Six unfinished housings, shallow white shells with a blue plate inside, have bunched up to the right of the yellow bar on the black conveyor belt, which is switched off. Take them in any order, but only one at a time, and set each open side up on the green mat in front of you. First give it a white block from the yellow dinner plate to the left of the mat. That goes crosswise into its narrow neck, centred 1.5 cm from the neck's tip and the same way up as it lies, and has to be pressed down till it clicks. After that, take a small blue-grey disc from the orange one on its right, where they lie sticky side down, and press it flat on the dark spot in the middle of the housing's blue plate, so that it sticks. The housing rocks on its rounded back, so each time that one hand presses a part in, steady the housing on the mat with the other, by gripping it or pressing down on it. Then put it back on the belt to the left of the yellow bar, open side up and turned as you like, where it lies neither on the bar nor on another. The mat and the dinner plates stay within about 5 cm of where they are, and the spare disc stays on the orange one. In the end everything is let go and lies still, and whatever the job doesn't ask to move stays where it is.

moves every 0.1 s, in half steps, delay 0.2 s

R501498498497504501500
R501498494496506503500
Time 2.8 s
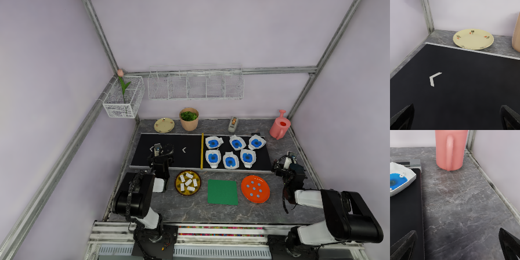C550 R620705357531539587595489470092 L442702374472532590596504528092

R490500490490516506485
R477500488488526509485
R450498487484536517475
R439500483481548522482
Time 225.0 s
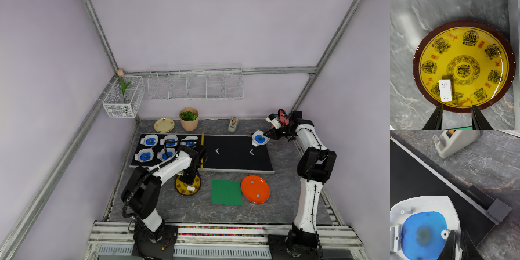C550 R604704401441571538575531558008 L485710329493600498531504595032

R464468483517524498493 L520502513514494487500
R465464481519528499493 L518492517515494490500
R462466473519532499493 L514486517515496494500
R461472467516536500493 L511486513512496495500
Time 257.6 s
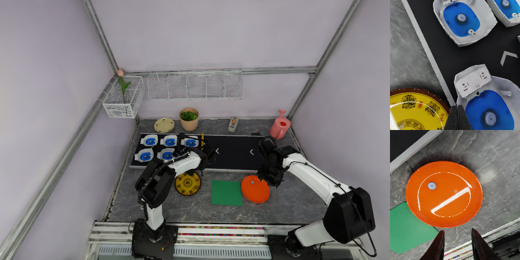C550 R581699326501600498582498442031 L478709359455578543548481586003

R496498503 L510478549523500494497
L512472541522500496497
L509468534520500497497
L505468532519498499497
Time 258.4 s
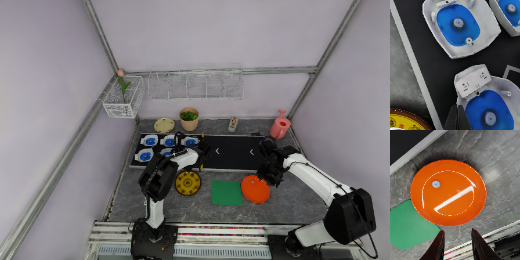C550 R580698327499600498582500442031 L476713365454578542544479587003

L502470522513500500497
L501478514509500500497
L499484506
L499488502
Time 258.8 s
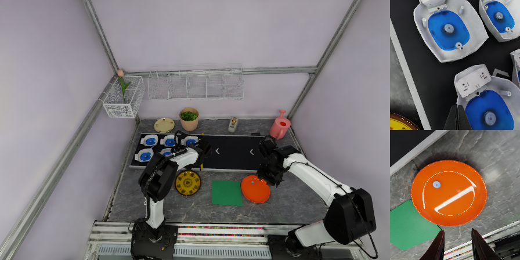C550 R580698327498600499582501442031 L476711368454576546544474586003

L500490500
L501494498
L501498498
hold
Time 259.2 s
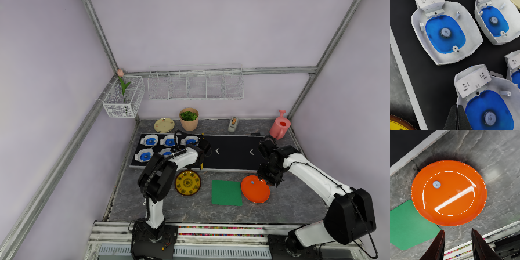C550 R580698327498600499582501442031 L476709368454575548544473586003

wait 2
L504512497494498499497
L505522496488496498497
L505538496488496498497
L502560492487496500497
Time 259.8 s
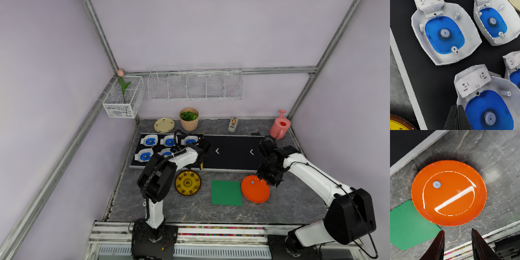C550 R580698327498600499582501442031 L476708369454575548544472585003

L499568486486498501497
L500562484488498501497
L498550483489498499497
L497544485491498500497
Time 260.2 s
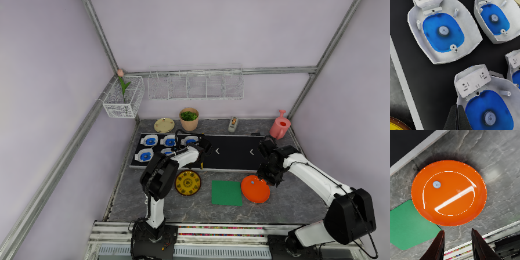C550 R580698327498600499582501442031 L477711369453576546544475586003

L497542485489498499497
L498542483488498501497
L498542483488498501497
L498542483488498501497
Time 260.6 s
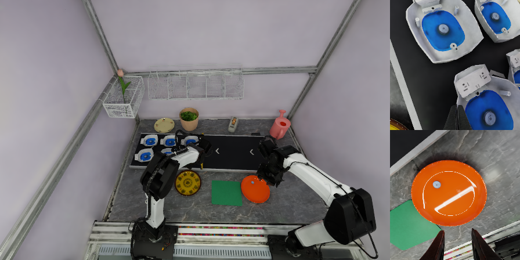C550 R580698327498600499582501442031 L477711369454576546544474586003

L497534485491498500518
L499518490496498500518
L500502496498500499514
L501494498
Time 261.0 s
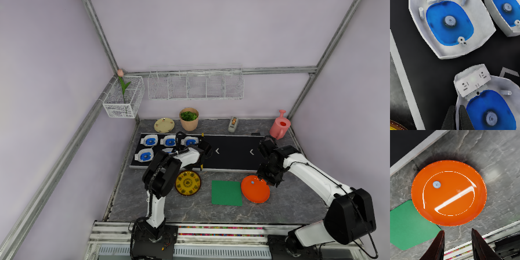C550 R580698327498600499582501442031 L477716368453577543543477587013

L502484501501500498500
L502472501504500497500
L503438506510500494500
L508404511517502489500
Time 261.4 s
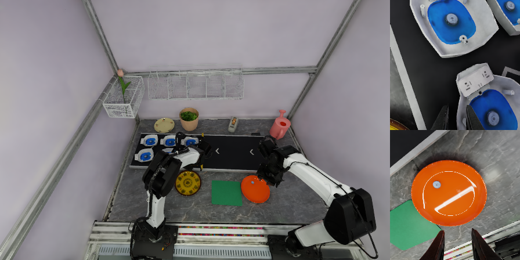C550 R580698327498600499582501442031 L477716368453577543543477588020

L505396512516510491500
L503404511513520493500
L487430495502540505500
L473450479494558515500
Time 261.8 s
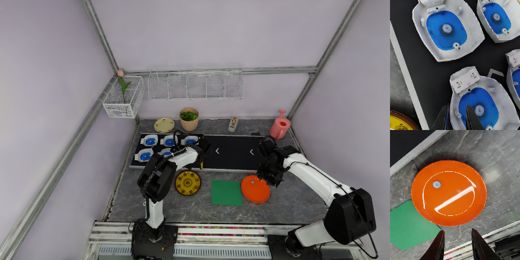C550 R580698327498600499582501442031 L477708368457577547543471586020

L459456462491574525500
L458450464495586527500
L463444468499592527500
L465444472503596529500
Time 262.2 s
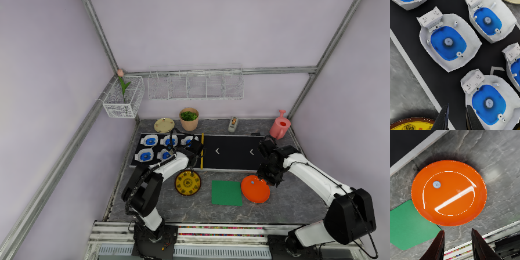C550 R580698327498600499582501442031 L469702361466577554568480571020

L470448472506598531500
L474452472509598530500
L478454477513588527500
L483454482515578522500
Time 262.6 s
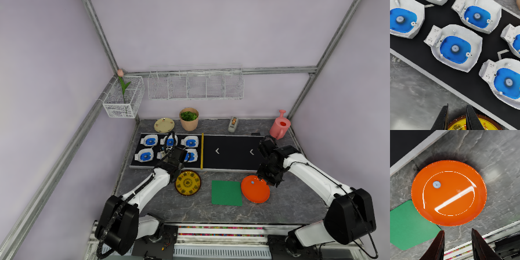C550 R580698327498600499582501442031 L460697354479575563590489542020

L495462493515558515500
L502468501515542510500
L512476507512528507500
L512478511512518504500
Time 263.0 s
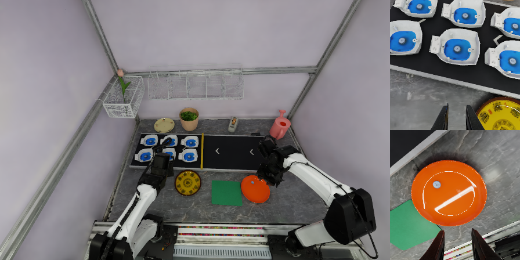C550 R580698327498600499582501442031 L454693349494572569599497512020

L511474513512512502500
L509474514513510500500
L509472514513508498500
L509472514513506498500
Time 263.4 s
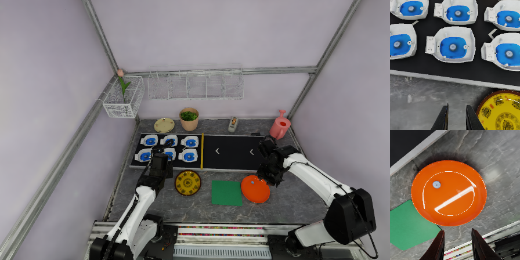C550 R580698327499600499582500442031 L455694348496573569600500506020

L507476513513504498500
L505480512510502499500
L502486508507502499500
L502492505
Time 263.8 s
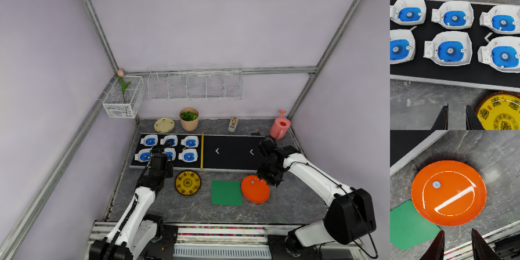C550 R580698327499600499582500442031 L455692349498570571600499504020

L501496503
hold
hold
hold
